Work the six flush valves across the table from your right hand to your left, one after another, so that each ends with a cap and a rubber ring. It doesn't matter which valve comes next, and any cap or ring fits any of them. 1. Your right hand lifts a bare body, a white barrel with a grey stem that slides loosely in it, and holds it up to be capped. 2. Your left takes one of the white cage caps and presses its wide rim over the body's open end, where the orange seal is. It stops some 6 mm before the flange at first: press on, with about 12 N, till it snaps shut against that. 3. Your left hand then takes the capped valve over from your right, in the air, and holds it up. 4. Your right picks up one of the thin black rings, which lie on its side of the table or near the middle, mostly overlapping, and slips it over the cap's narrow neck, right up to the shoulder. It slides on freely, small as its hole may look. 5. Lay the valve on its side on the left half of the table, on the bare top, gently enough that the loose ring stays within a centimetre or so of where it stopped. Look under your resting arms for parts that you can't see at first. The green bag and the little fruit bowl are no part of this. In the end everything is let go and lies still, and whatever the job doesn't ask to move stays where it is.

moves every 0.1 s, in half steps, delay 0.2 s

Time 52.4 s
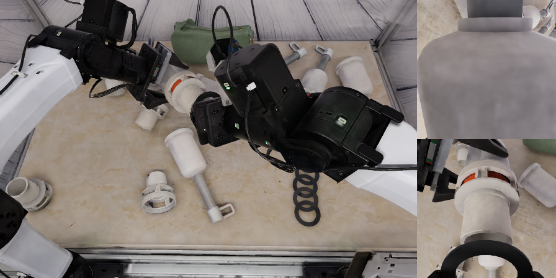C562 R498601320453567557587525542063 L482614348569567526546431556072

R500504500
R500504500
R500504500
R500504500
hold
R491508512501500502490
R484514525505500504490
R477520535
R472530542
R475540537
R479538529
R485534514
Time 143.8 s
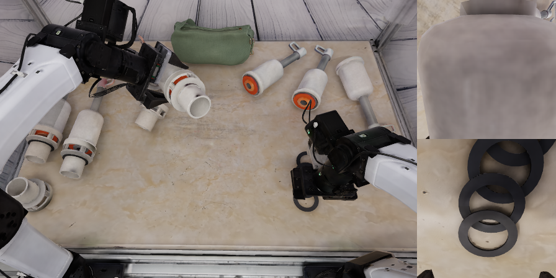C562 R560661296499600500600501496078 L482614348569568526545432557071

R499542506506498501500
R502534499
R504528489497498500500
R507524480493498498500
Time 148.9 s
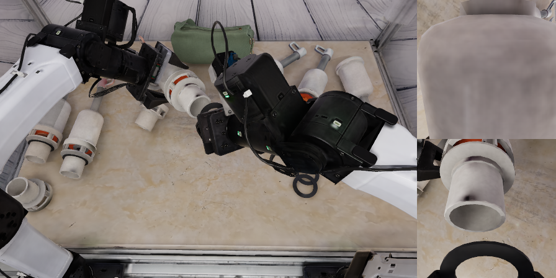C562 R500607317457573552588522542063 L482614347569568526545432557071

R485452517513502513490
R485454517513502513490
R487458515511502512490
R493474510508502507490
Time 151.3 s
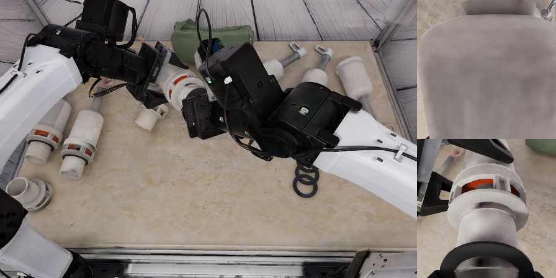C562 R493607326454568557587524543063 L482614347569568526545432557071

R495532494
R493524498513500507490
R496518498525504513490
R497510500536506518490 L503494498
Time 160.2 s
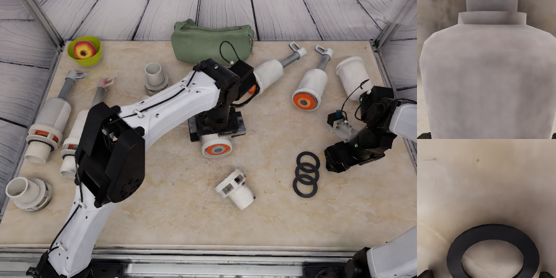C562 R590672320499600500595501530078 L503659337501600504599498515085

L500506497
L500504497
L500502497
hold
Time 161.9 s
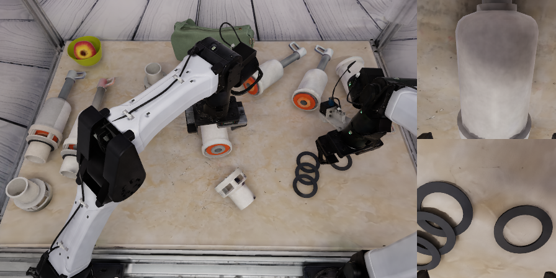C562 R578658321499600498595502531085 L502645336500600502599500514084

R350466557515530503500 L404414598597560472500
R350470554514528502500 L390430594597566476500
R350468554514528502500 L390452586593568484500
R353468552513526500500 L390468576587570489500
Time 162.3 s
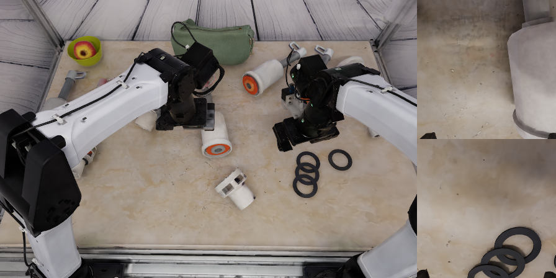C562 R551653328498600504597501526085 L483643337508597521599493493079

R355468550513526500500 L393470567586574490500
R360472547512524499500 L403484544563556490500
R362474543510524497500 L414498523544538492500
R373462544516518501500 L463484521532526493500
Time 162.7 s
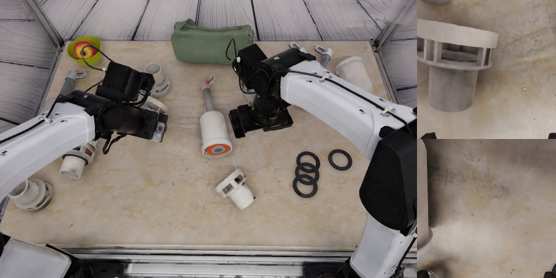C562 R525650336498600510598500521085 L456649341520588542594495467079

R384448548520512507500 L500472520527522492500
R433454534518510507500 L523454527527518492500
R475466519511510504500 L522452529525512493500
R502484506504508499500 L518456524524508495500
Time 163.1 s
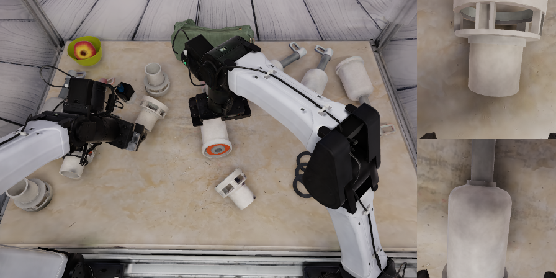C562 R503646343496599517598501518085 L446653341525585545591495458079

R505488506504506499500 L515458523521506494500
R498488511506506501500 L513462520519504495500
R498488514507506502500 L510476513512504496500
R497488512507504502500 L506490505
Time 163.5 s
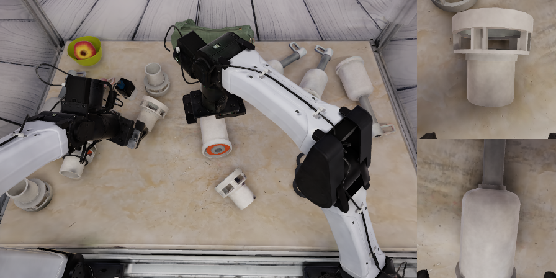C562 R501645343496598517599501517085 L447650343528582550589497455079

R497492510
R496494508 L500504497
R495494506 L500504497
R496498505 L500504497
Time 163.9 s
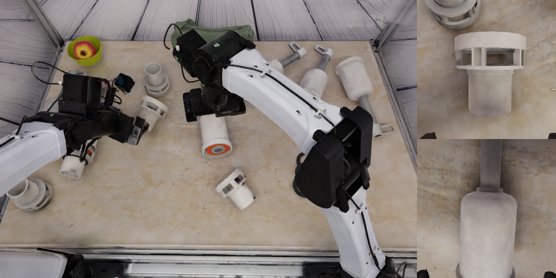C562 R501644344497598519599500515085 L448647345530579553588497453079

L500504497
L499504498
L498504497
hold
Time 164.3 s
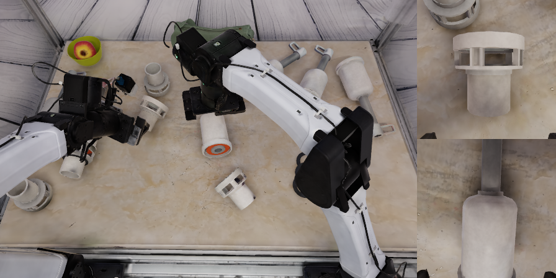C562 R501643345496598520599501515085 L448647344531579553588497453079

hold
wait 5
R499518508501504502500 L505516519504500502500
R495536519504506505500 L512532539508502501500
R497560525504508505500 L519554551508502501500
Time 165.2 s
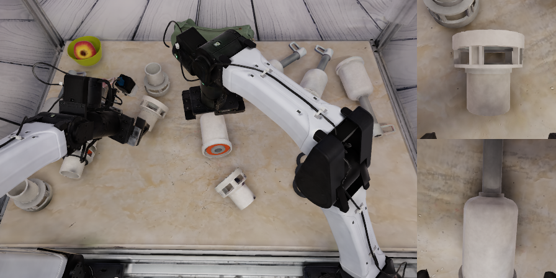C562 R500643345496598521599501515085 L448648344531579553588497453079

R496574531504508505500 L522572556
R495574529504506505500 L522566549504500502500
R494576525 L521554547
R493568518501502502500 L514534542506498501500
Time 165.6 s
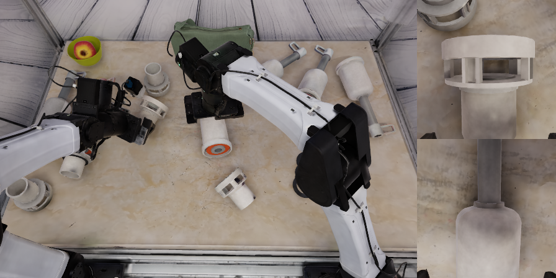C562 R501652347496598521599501512085 L451657349531579552587497452079

R495558514 L512520539506496501500
R497544512501502502500 L507504532506496501500
R500536507500502500500 L505494526507498500500
R502522503497502500500 L504494522
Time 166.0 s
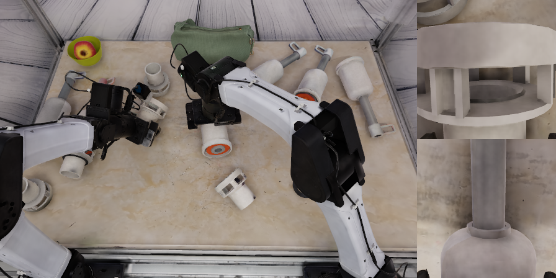C562 R501663349496598521599501511085 L452664352531580551587498451079

R504514499 L503496518
R505508496 L503496518
R503504498 L502498516
R502504496 L502498516
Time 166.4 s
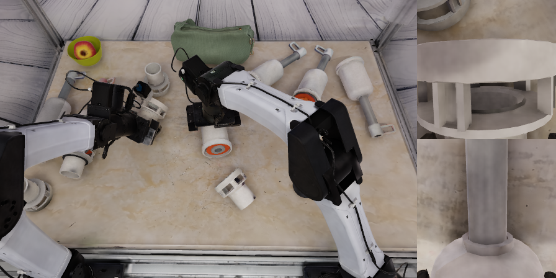C562 R501665350497598521599501511085 L453664353531580552587498451079

R502504496 L501500512
R502504496 L501502504
R502504496
R502504496497500500469 L500500500498500501460
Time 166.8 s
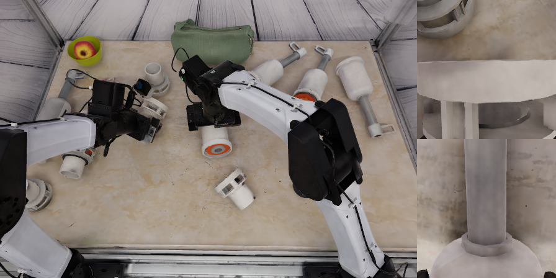C562 R501665350497598521599501511085 L453663355531579553587499452079

R502504496497500500469 L499502498498500501460
R502504496497500500483 L499502498497500500473
R502504496499500498485 L499504496497500500484
R502504496499500498485 L499502496497500500484
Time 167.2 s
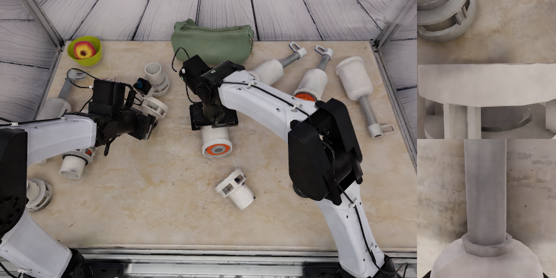C562 R501665350496598521599501511070 L453663355530578554588499452051

R502504496499500498485 L499502496497500500484
R502504496 L500502497
R502504496 L499502496
R502504496 L500502497
R502504496
R502504496
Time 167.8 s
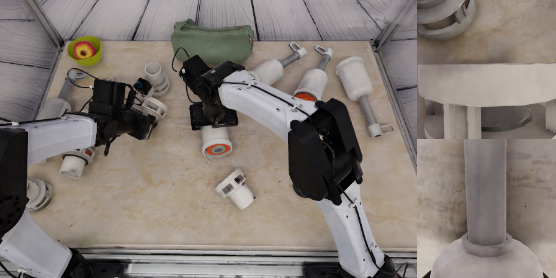C562 R501665350496598521599501511070 L453663355530579554588499452051

R502504496
R502504496
R502504496
R503504498
R503504498
R503504498
R502504496
R502504496
R502504496 L496478485496500501490
R503504498 L491456472493500500490
R503504498 L489422456490500500490
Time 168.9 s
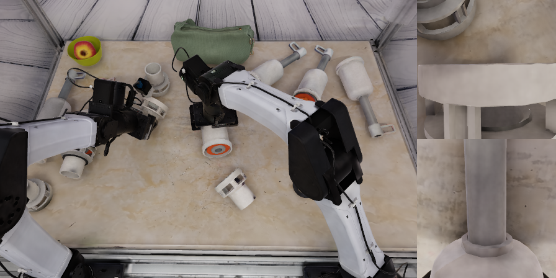C562 R501665350496598521599501511070 L453663355530579553588499452051

R503504498 L490388450490500497490
R510478487495500496490 L518368441484498482490
R516452478490500493490 L541368426473494468490
R520414470490500493490 L569384402458490452490
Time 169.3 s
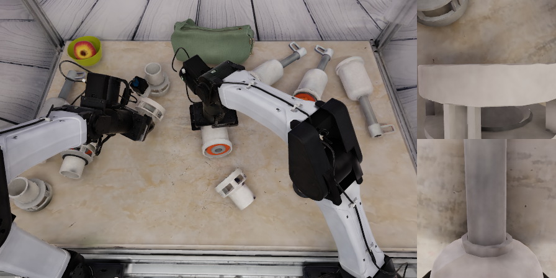C562 R501665350496598521599501511070 L453654349531583547588495452051

R519378468490500493490 L591396385447490440490
R490358503504508532490 L605398380445490434490
R468352527516516563490 L610392384445490431490
R473366533518524597490 L612388390448490429490
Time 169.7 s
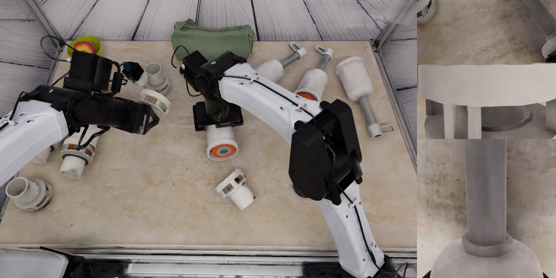C562 R504659345502599513599497510070 L462636338547581535585468459051

R478356547525532622490 L614384393450490425490
R487352545530538628490 L617384396452490421490
R485346547531538627490 L618386397453490418490
R484334542535536625490 L620392396452492414490
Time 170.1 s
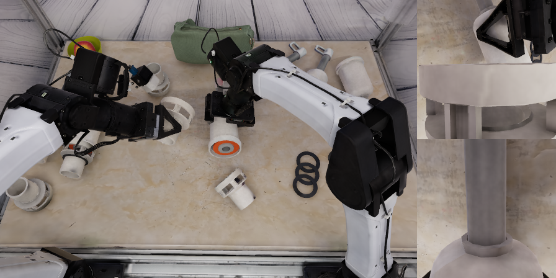C562 R508651344472595511595529492070 L479622321571568518570433476051

R488322537538534622490 L622388402452492408490
R495300534545534622490 L607408423463492418490
R504276532552536621490 L592424445471492429490
R509312526547532595490 L559458488486494455490
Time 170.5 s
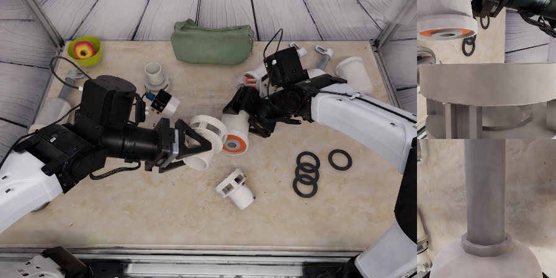C562 R514644343437573527565569467070 L498614303590542505542409502051

R514356515538526569490 L533490517499498478490
R501380517535514546490 L520498543507498490490
R493390520533504530490 L514500547511500494490
R486386528537498522490 L511480544514498492490
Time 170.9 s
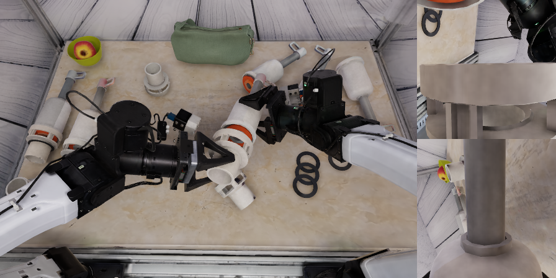C562 R519635343424546546528587459070 L507614297596528501528405516051

R488386527539496518490 L512460539519500488490
R488390524539496515490 L509456526520500487490
R490394523538496514490 L506460518520500487490
R491402522537496512490 L504466512519500488490
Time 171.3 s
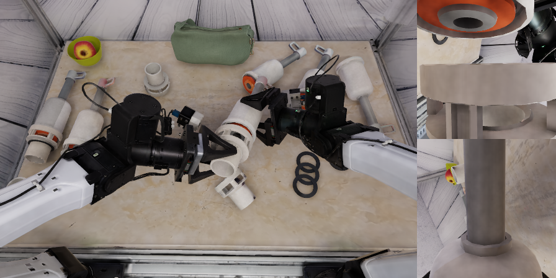C562 R519634343423542548522588458070 L509617303595530501530406519051

R493420520530496510490 L504468512517500489490
R495446516522498506490 L503468510517500489490
R497476510511500502490 L503468510517500489490
R500496503 L503472510516500491490
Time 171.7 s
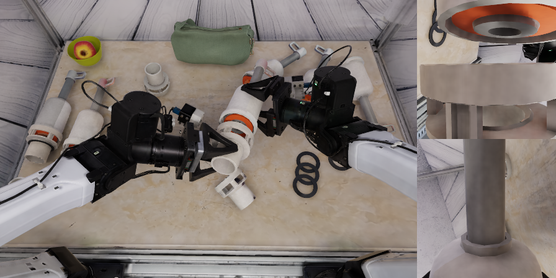C562 R518622345420532551518594470070 L509616303596529502529406518051

L502476509512500493490
L501484504508500497490
L501488502
L500494500
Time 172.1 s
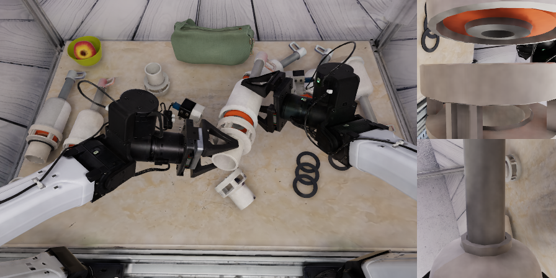C562 R518620346420529552517595473070 L509614305596526503526404513051

hold
hold
hold
hold
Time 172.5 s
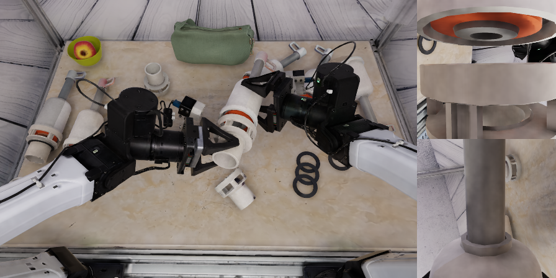C562 R518620346420529552517595473070 L510613305597526503525404511051

hold
hold
hold
hold
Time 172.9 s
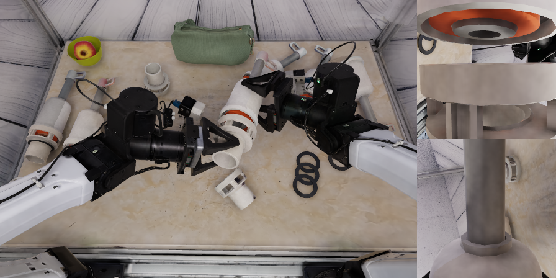C562 R518620346420529553517595473070 L510613305597525503525404511051

hold
L499504498
hold
hold
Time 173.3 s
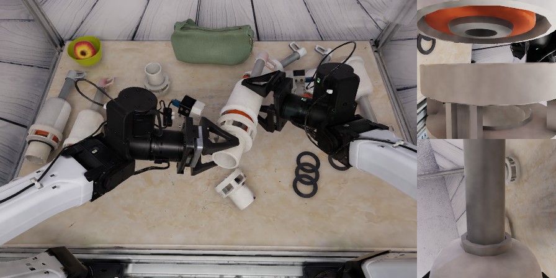C562 R518620346420529553517595473070 L509613305597525503525404511051

hold
hold
R495500496500496500490 L497502502500496500490
R492500493 L495502504498492501490
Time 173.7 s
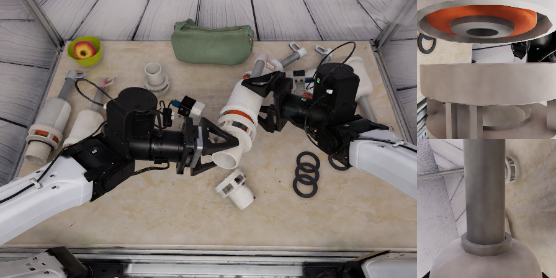C562 R518620346420530553517595473070 L509613305597526503525404511051

R490500490500494503490 L495502504498492501490
R489498488500492503490 L497508502498494501490
R489498488500492503490 L498512501
R490498490500492503490 L498516501
R490498490500494503490 L498516501
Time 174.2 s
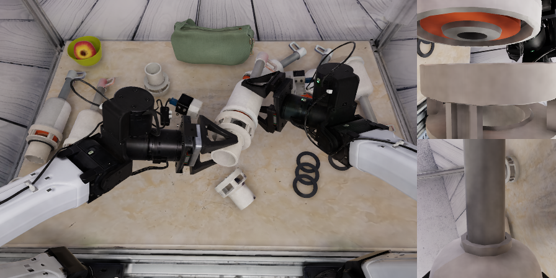C562 R518621346420530552518595473070 L509611305597525506524404511051

R491498492500494503490 L497514500
R490498490500494503490 L499512498
R490498487500492503490 L500508500
R490498487498494501490
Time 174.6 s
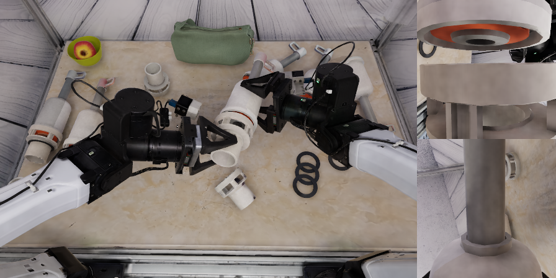C562 R517620345419530551517595473070 L509612305596526507525404512051

R490498487498494501490
R490500487498494501490
R490502487498494501490
R490504487497494502490
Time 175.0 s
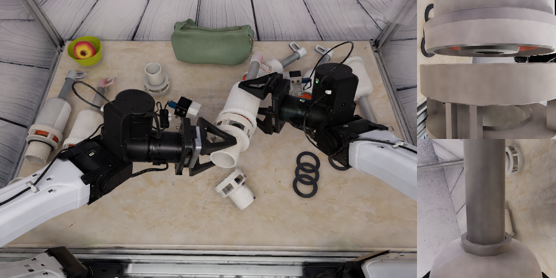C562 R516619343417529549517595474070 L508613305596526507525404513051

R489504486497492502490
R493504488498494501490 L504504512498496501490
R496506491 L505506524498490504490
R496506491 L506506528500490503490
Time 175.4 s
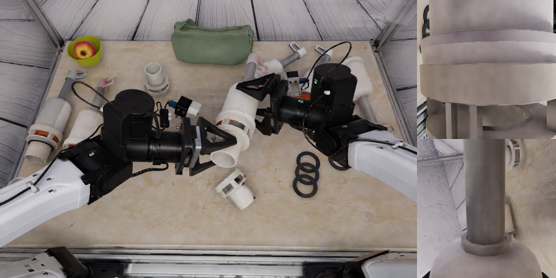C562 R514619342416528546517595474070 L509613305596526507525404512051

R496506491 L503506530500492503490
R497506492 L502506536500492503490
R496504491 L501506544500492503490
R494504489496496501490 L499512571501492502490
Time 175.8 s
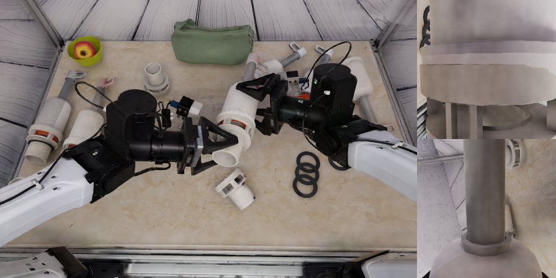C562 R514619342416528547518595475070 L509614306596526507525404512051

R490504487494494502490 L494518595504492502490
R487502483495490504490 L493524616507490502490
R482502476495486504490 L489526627511486504490
R470498467495480506490 L485524612509478506490
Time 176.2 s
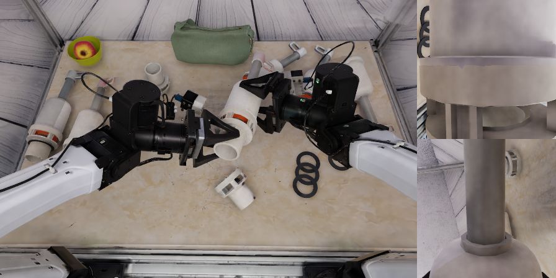C562 R517620345420530552518595474070 L510614311597524501523404512051

R459496456496472508490 L482520599509470508490
R450494448494468509490 L482506546506464511490
R450494448496466511490 L484496499501462512490
R450494448496466511490 L485490474500462513490
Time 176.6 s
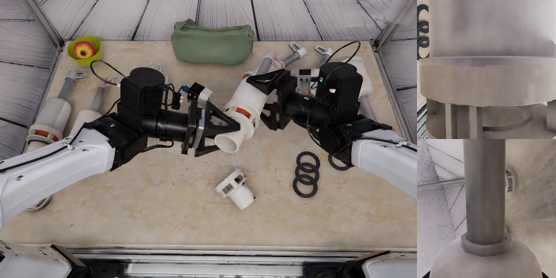C562 R521621348424531558518594472070 L511616315598521493522403510051

R459496456496472508490 L491488459498466511490
R479498473496482505490 L495492484499474508490
R493502488498492501490 L498498501499482506490
R500504497 L500502513501488504490
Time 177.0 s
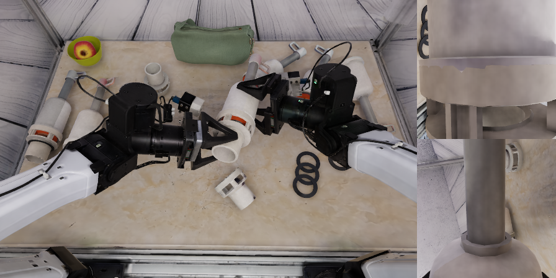C562 R514619342416529547517595473070 L509614308597525505524404513051

R503504500 L500502513501492504490
L498502514502492503490
L498502514502492503490
L498500514502492503490
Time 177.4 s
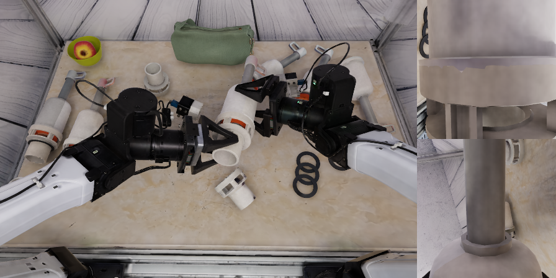C562 R514620341415528545517595473070 L509613306596526507525404514051

L500500513502492503490
L500498513501494502490
L498498511
L498496511
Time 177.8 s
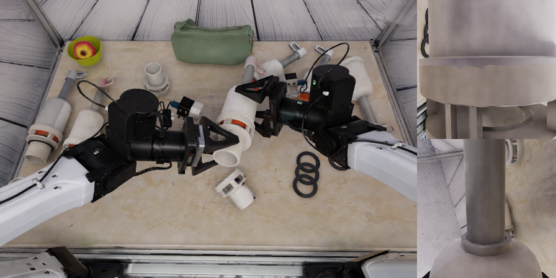C562 R514620341415529545518595473070 L510614306596527508525404515051

L498496511
L498496511
L500496510
L500498510
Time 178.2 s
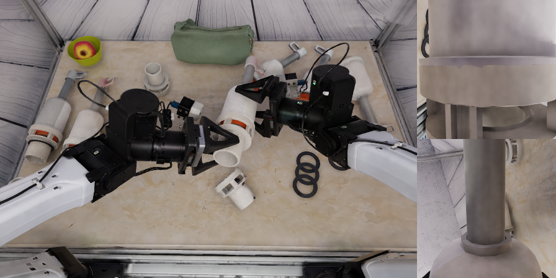C562 R514620341415529545518595473070 L510614306596527508526405515051

L500498510
L500498510
L499498508
L499498508
L499498508
L499498508
L499498508
L499498508
L499498508
L499498508
